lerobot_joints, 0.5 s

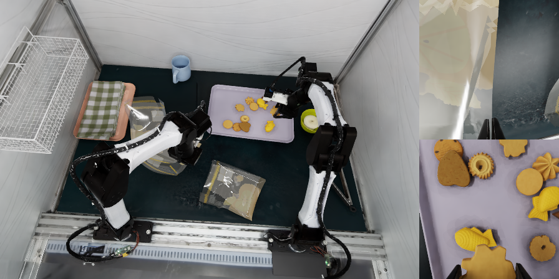R joints -1 131 121 -72 -23 -77, 476 -243 110, 13 39 -91, 97 -22 5, 43. L joints -41 101 79 -69 0 -15, 241 102 99, -3 1 -100, -41 -91 0, 2. Camera -117 14 961, 47 1 -88, 6 -100 2
{"right_j1.pos": -0.7, "right_j2.pos": 130.8, "right_j3.pos": 121.3, "right_j4.pos": -72.4, "right_j5.pos": -22.8, "right_j6.pos": -76.7, "right_grip.pos": 46, "left_j1.pos": -40.7, "left_j2.pos": 101.3, "left_j3.pos": 78.8, "left_j4.pos": -68.7, "left_j5.pos": 0.3, "left_j6.pos": -15.4, "left_grip.pos": 2}

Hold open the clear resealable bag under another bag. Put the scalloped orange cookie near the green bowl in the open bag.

{"right_j1.pos": 7.6, "right_j2.pos": 122.9, "right_j3.pos": 116.0, "right_j4.pos": -71.3, "right_j5.pos": -21.3, "right_j6.pos": -71.9, "right_grip.pos": 42, "left_j1.pos": -35.2, "left_j2.pos": 112.0, "left_j3.pos": 93.6, "left_j4.pos": -76.9, "left_j5.pos": 3.3, "left_j6.pos": -37.5, "left_grip.pos": 0}
